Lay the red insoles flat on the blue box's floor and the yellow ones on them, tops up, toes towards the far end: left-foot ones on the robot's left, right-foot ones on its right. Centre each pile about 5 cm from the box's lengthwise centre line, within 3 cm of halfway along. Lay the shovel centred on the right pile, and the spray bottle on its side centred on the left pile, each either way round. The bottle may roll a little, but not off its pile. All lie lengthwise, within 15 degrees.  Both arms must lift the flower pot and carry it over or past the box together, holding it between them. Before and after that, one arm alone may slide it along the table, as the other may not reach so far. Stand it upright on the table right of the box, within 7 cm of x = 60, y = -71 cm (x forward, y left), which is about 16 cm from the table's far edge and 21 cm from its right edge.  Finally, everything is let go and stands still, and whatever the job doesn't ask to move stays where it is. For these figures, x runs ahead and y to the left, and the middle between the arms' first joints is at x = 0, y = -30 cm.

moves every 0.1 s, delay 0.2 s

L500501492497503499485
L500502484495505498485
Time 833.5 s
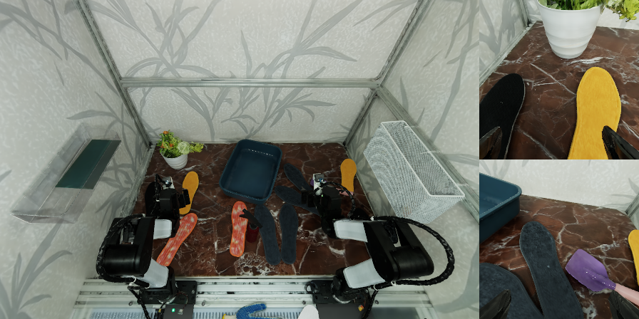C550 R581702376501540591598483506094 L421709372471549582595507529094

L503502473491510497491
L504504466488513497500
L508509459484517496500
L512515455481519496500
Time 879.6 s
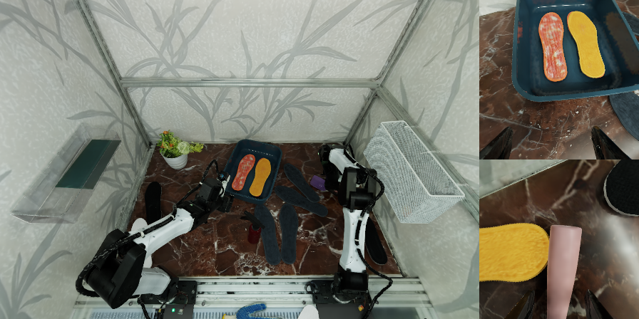C550 R618723380547586479461499408049 L480697358529567569591503458073

L500485472511505495500
L498489459511505495500
L501488469509504495500
L503489470509502495500
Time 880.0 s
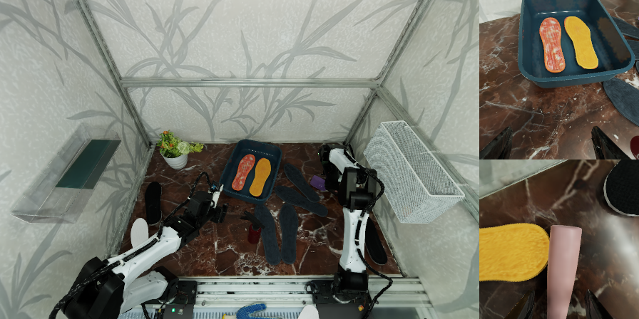C550 R618723380547586479461499408049 L478695349534559573590504456073

L502496467508500495500
L502500458509499495500
L504499459510497494500
L505501462509494495500
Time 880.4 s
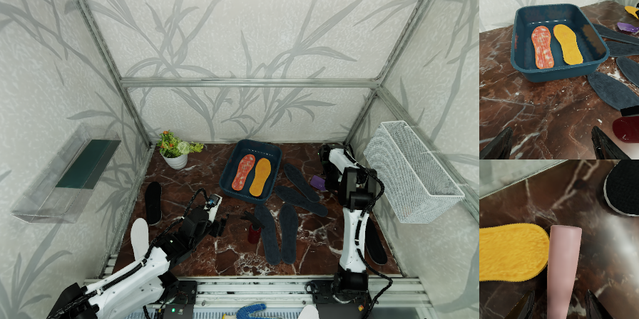C550 R618723380547586479461499408049 L480693337540550577588503452073

L501503476506492497500
L501505480506490497500
L503504481508488495500
L505503482507491496500
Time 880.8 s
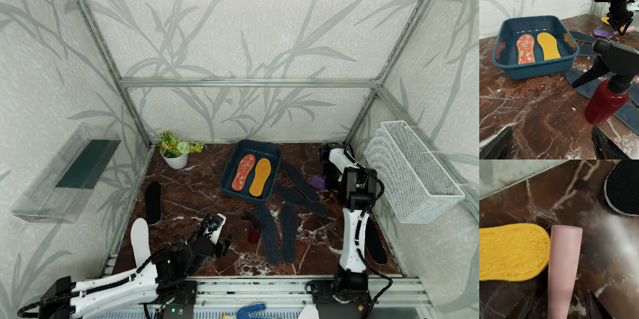C550 R618723380547586480461499408049 L485694326543542580587504452073

L510501483508490493500
L512496486509487490500
L514495486508490490500
L519496485508491489500
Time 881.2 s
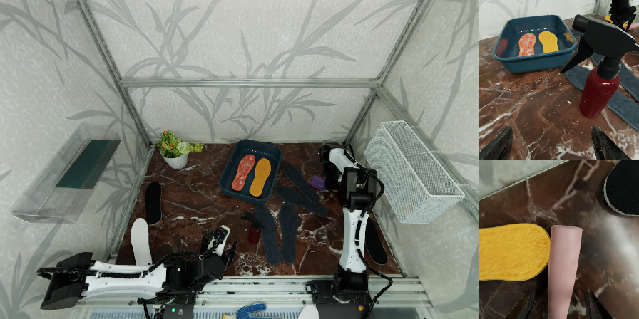C550 R618723380547586480461499408049 L490699318539538584589508454073

L524488488508489485500
L523485490507491485500
L523489491506493486500
L518490494506493487500
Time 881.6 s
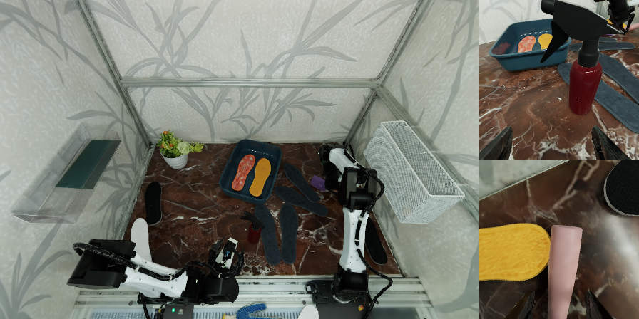C550 R618723380547586480461499408049 L497703312535533588590513459073

L520493493506494489500
L520493492505496491500
L516491493504496492500
L512491498503496493500
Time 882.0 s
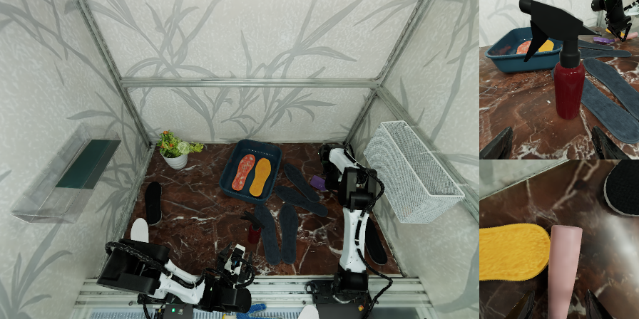C550 R618723380547586480461499408049 L502704310533526591593508464073

L510493501503497495500
L507495504503497497500
L508496504503498498500
L508495506503498499500
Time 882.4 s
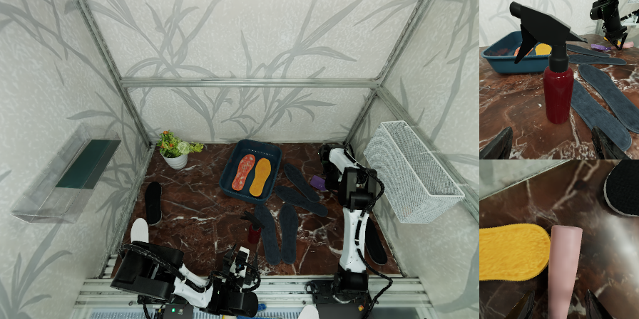C550 R618723380547586480461499408049 L506704310532523592594504466073

L508494506502498499500
L506493504
L505493501
L503494500
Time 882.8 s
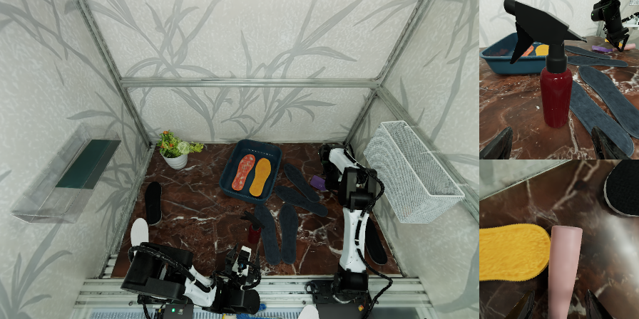C550 R618723380547586480461499408049 L507704311531521593595503468073

L502495500
L501496500
L501496500
L501496500
L500497500
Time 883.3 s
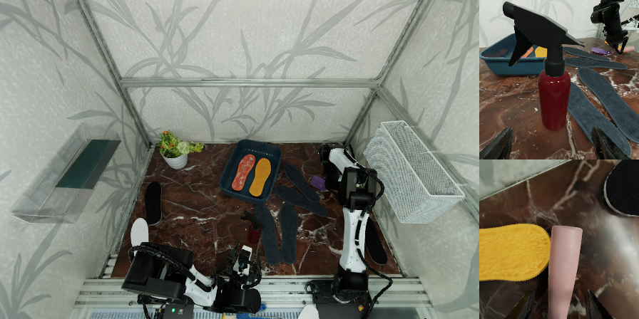C550 R618723380547586480461499408049 L508703311531521593595502468073

L500498500
hold
hold
R500501500500500500495
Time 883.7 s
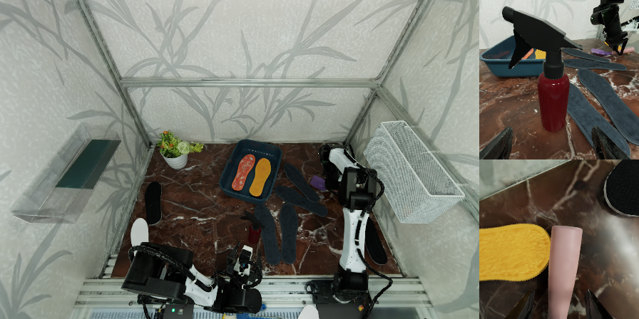C550 R618723380547586480461499408049 L508703311530520593595503468073

R500500500500500500495
R500500500500500500490
R500500500500500500490
R500500500500500500490
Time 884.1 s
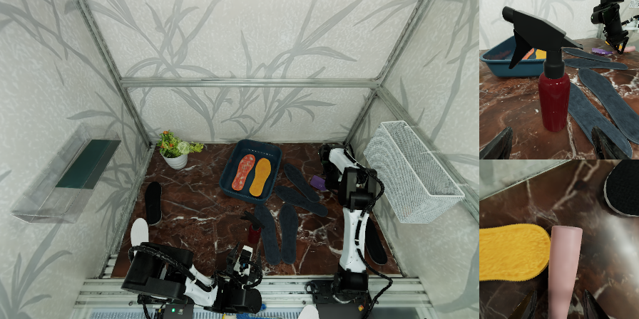C550 R618723380547586480461499408041 L508703311530520593595504468073

R500500500500500500490
R500500500500500500490
R500500500500500500490
R500500500500500500490
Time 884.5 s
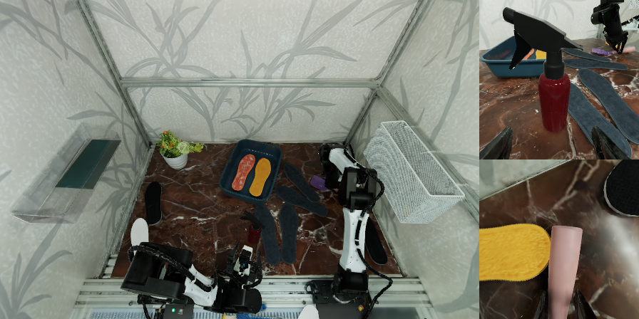C550 R618723380547586480461499408025 L508703311530520593595504468073

R500500500500500500490
R500500500500500500490
R500500500500500500495
R497490501500499500495
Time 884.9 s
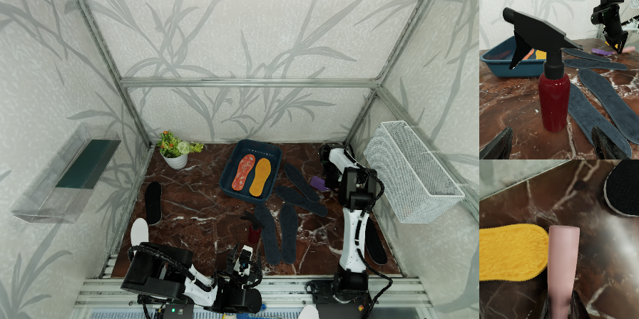C550 R618723380547586480461499408021 L508703311530520593595504468073

R493479501500497500495
R480467503501492499505
R468459503501488499500
R452453505502481499500
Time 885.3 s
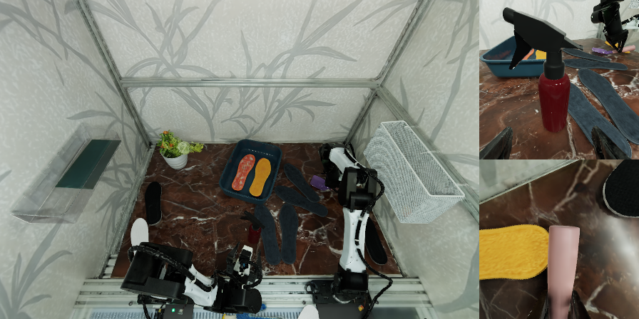C550 R617720380547586480462499408021 L508703311530520593595504468073

R445448507503476500500
R447449507503474500500
R452453507502474499500
R459459507502475499500
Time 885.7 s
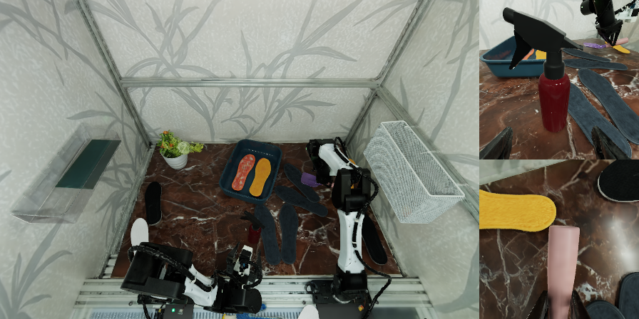C550 R600709383551586492483501402021 L508703311530520593595504468073

R462464507501475499500
R473471504501481499500
R472470506502480499500
R469469507503479498500
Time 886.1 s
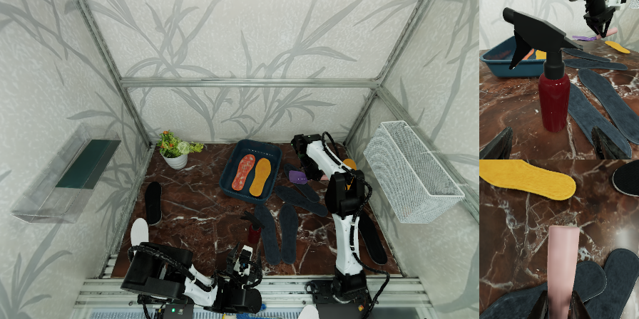C550 R586701385551586504507501400021 L508703311530520593595504468073

R475472506503482499500
R469470508504480499500
R467470509505478499500
R475474509505482499500
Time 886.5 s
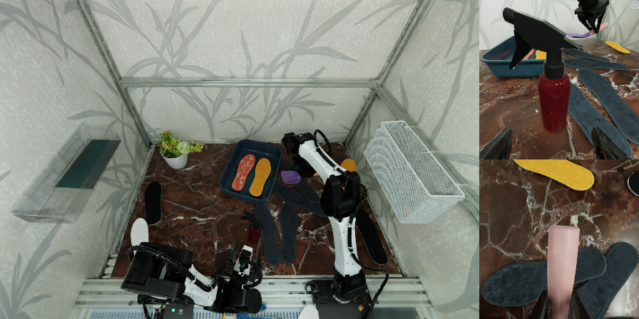C550 R577697387551585513524500403021 L508703311530520593595504468073

R469474510506480499500
R465474513507478499500
R472476513507483499500
R467475515508480500500
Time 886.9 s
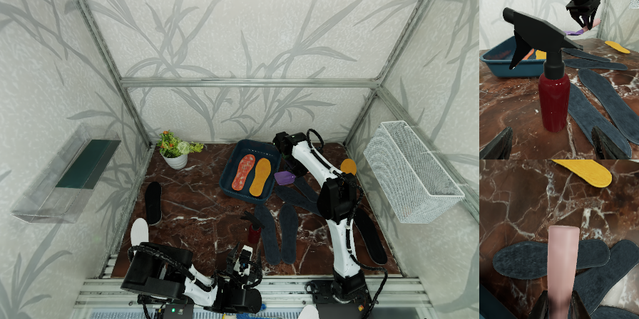C550 R569694388549584522542499409021 L508703311530520593595504468073

R464475517508478499500
R459478519508475499500
R453479520509473499500
R452484522509472500500
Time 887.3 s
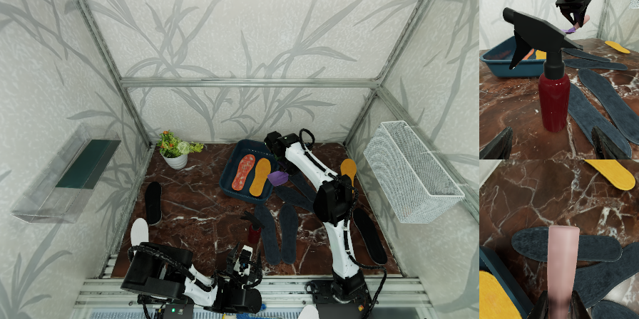C550 R558691391546583533559499420021 L508703311530520593595504468073

R454488525508472500500
R456495529507472500500
R457502531505471500500
R465504526504478501500
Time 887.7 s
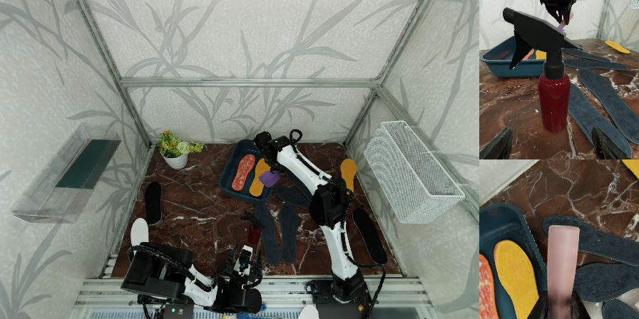C550 R545689395537581547578500438021 L508703311530520593595504468073

R466515529501479502500
R466524532499480503500
R467525533498481503500
R472532531498483503500
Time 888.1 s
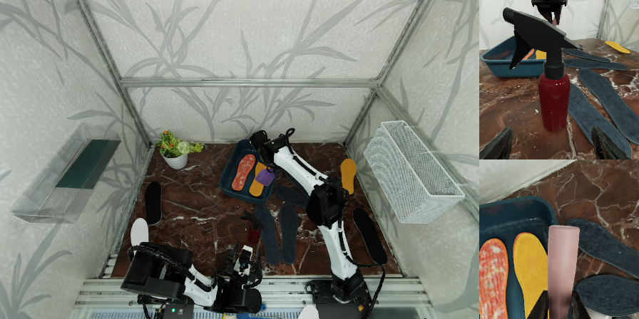C550 R538692402529580553589498454021 L508703311530520593595504468073

R476534527498485504500
R481533525499487504500
R484527524500489505500
R486522521502492505500
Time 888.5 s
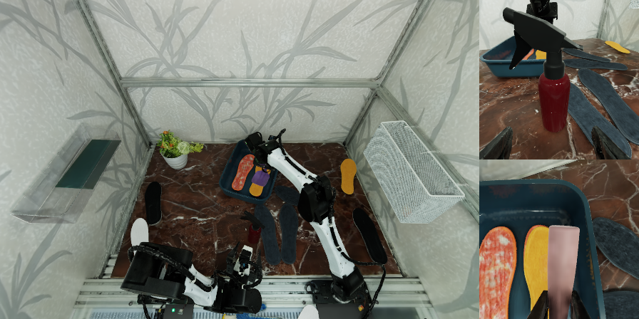C550 R532703407523583551594494467021 L508703311530520593595504468073

R487517517503494506500
R487514515504495506500
R488517512503496505500
R490518510502497505500
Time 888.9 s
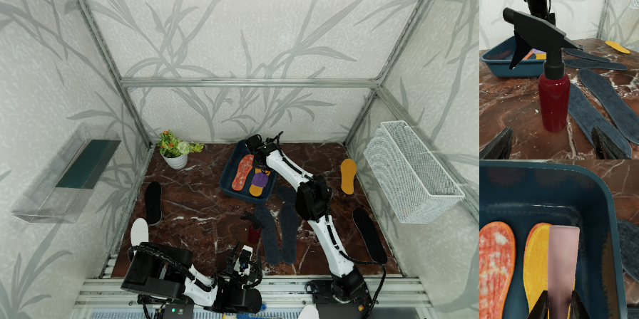C550 R531708410520583552596495471021 L508703311530520593595504468073

R490517509502497505500
R491519509502497504500
R492520508501497504500
R492519508501497504500
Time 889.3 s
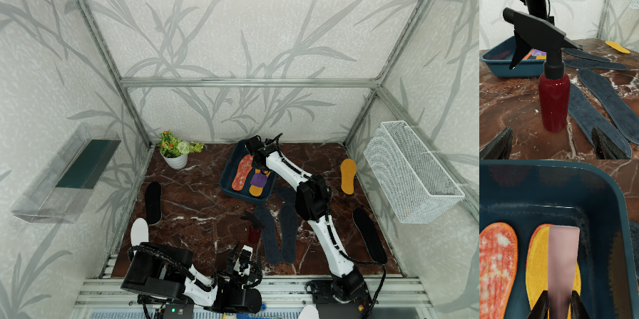C550 R530711411520583553596496472021 L508703311530520593595504468073

R492516508501497504500
R492514507501497504500
R493513507501497504500
R493512506501497504500
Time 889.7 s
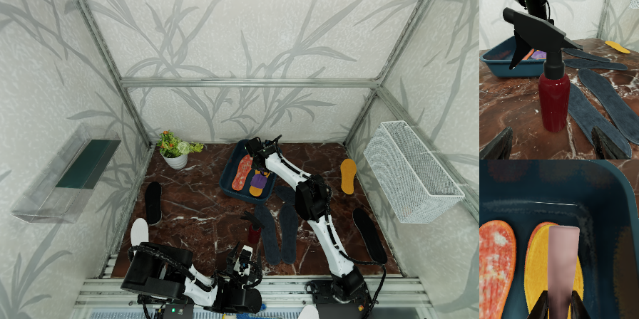C550 R530712411519582553596496472021 L508703311530520593595504468073

R493511506501498504500
R493509506501498504500
R494506506501498504500
R496506505
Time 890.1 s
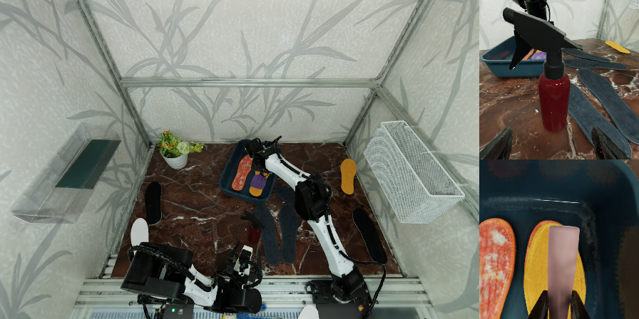C550 R529714412518583554596497473021 L508703311530520593595504468073

R498504503
R499503501
hold
hold
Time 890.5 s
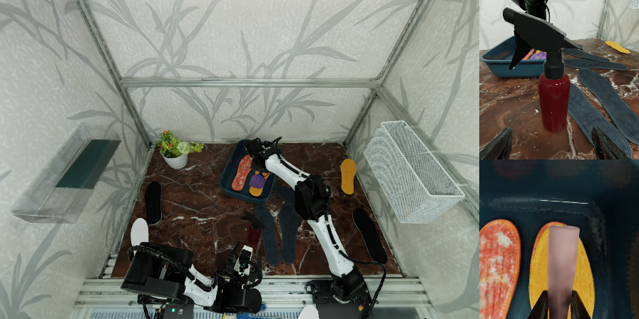C550 R528716413515583554597500474021 L508703311530520593595504468073

hold
hold
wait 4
R500498499500500499540
R500498499500500499540
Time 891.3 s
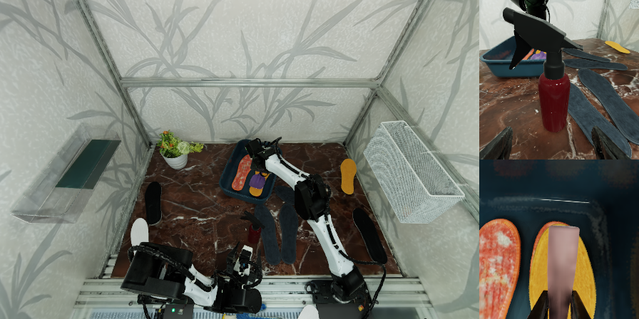C550 R528716413515583554597500474021 L508703311530520593595504468073

R501497500500500499536
R501497500500500499514
R499489498500500499507
R497481496
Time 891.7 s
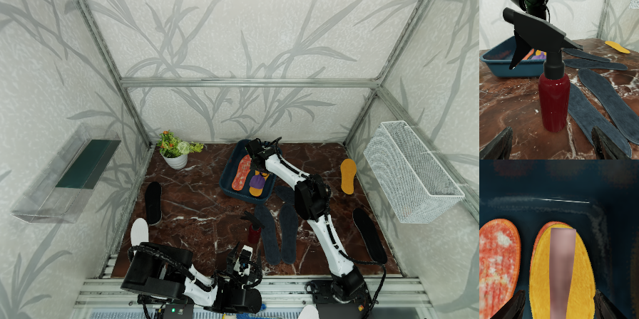C550 R528716413515583554597500474073 L508703311530520593595504468073

R499468495
R502458495503500500500
R515456494505501499500
R526451493508502499500
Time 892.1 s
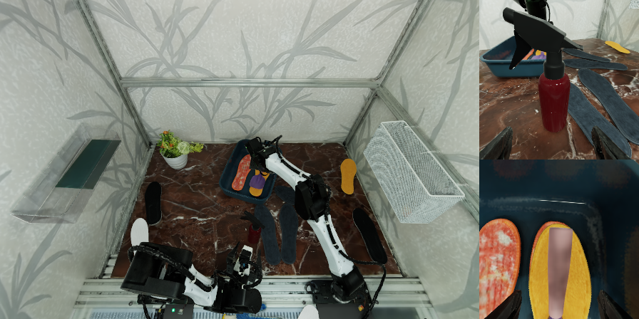C550 R529713412515584553597498474073 L508703311530520593595504468073

R536449494512502499500
R541449500517502499500
R534458507516502500500
R536464509517502499500
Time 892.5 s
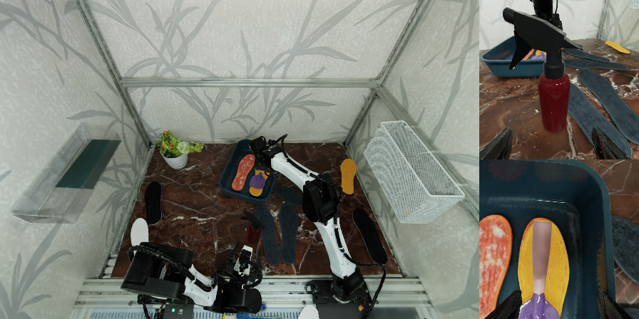C550 R537705406517582555597497475073 L508703311530520593595504468073

R535469509517501499500
R538472504516501498500
R541469507518501498500
R542467510520501499500
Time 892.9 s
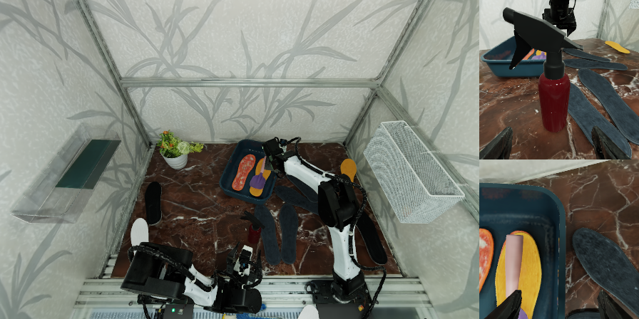C550 R549703404520577561596496473073 L508703311530520593595504468073

R544470509520501499500
R544474509520501498500
R543477509520501498500
R542479509520500498500
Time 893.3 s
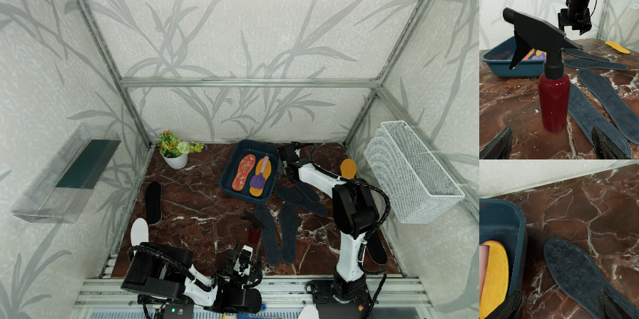C550 R564701403523569568596497471073 L508703311530520593595504468073

R541480510520500498500
R540480511521499498500
R538481511521498498500
R537481510521497498500
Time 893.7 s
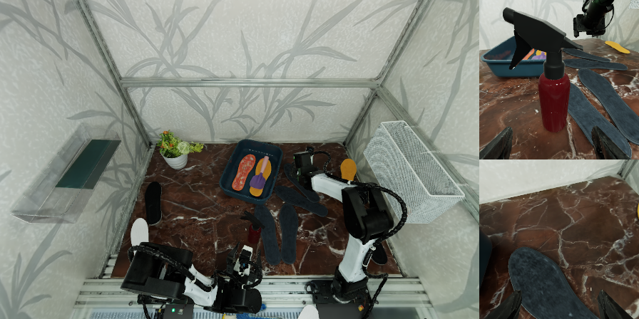C550 R580705401528561574595495468073 L508703311530520593595504468073

R536481511521497498500
R536480511521497498500
R535481512521497498500
R536485511520496497500
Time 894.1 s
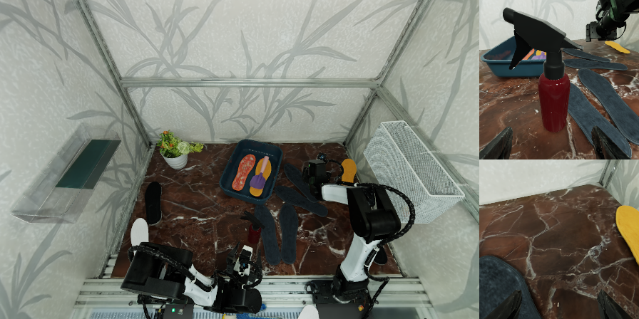C550 R594708400531553579594495467073 L508703311530520593595503468073

R536492509518496497500
R536498507516496496500
R536498506516496496500
R535496507516496496500
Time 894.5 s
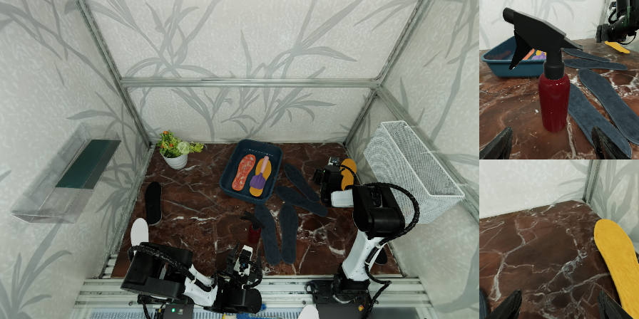C550 R608710400533542585594497465073 L508703311530520593595503468073

R536493506516496496500
R534493506516495496500
R530492505515495496500
R521491505513495497500
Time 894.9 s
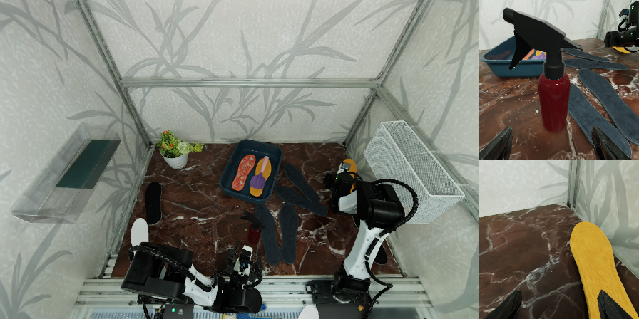C550 R622714399535534587593497463073 L508703311530520593595503468073

R516489506512495497500
R512488507511495497500
R512489507510495497500
R511489507509496497500
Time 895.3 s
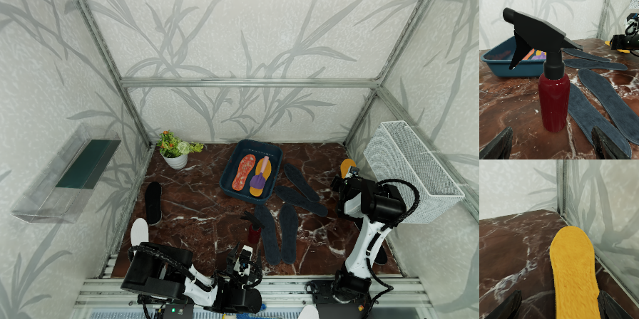C550 R630716398535528589593498464073 L508703311530520593595503468073

R510487508509496497500
R508486509509496497500
R508487508509496498500
R508488507508497498500
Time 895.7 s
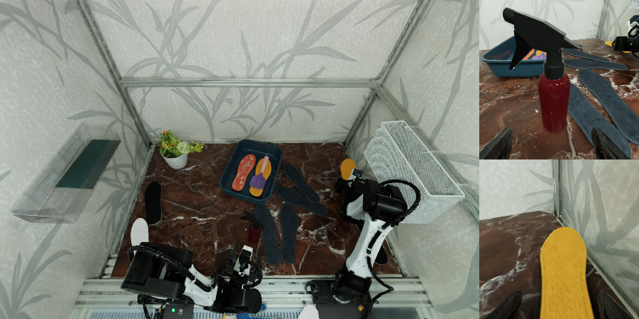C550 R634717398534525591594498465073 L508703311530520593595503468073

R508489507508497498500
R505488507507497498500
R503488507506497498500
R501487507506497498500
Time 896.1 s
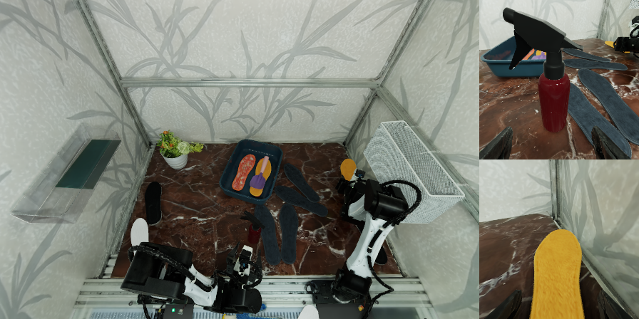C550 R636717398534523591594499465073 L508703311530520593595503468073

R501487507506498498500
R501487507506498498500
R501488506505498498500
R501490505504498498500
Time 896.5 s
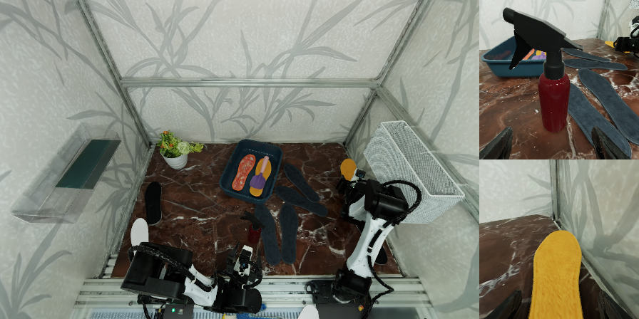C550 R636716399533521592594499466073 L508703311530520593595503468073

R501494503503499499500
R500497501
hold
hold
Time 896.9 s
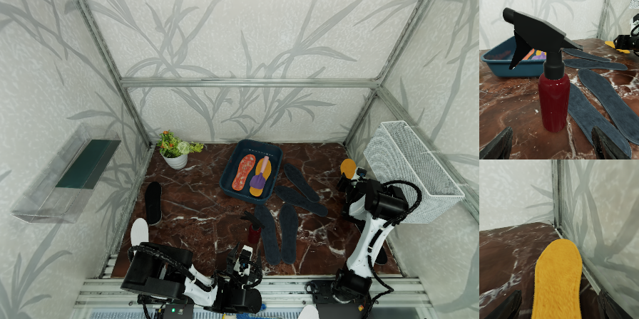C550 R637714400532517593595499467073 L508703311530520593595503468073

hold
R500502499
R500502499
R500502500
R500502500
R500502499
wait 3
R496510503493499502506 L501501507500500500520
R492520506487499504506 L503503514500500500520
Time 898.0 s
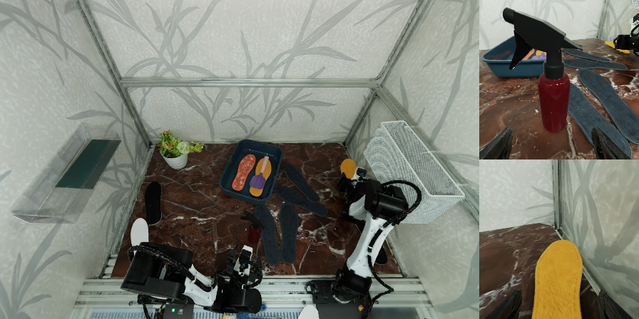C550 R637714400532517593595499468073 L508703311530520593595503468073

R495526506483499506500 L505506524500500500511
R500525503483501506500 L506509527
R501517501486501504500 L507507520
R500508500491501503500 L509502516501503501500
